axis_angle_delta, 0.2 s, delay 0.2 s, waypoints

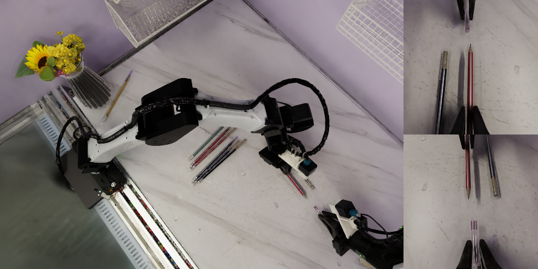R 399 -228 22, 2 71 -71, 99 -10 -7, 10. L 408 -65 30, -8 -68 -72, -100 9 2, 5. Camera 139 -3 779, 19 23 -96, 77 -64 0

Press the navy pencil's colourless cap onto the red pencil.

right position: -0.5 -0.3 0.8; rotation: -0.02 -1.00 0.04 3.0; gripper: 0.0
left position: 0.1 -0.1 0.0; rotation: -0.55 0.03 0.84 0.7; gripper: 0.0
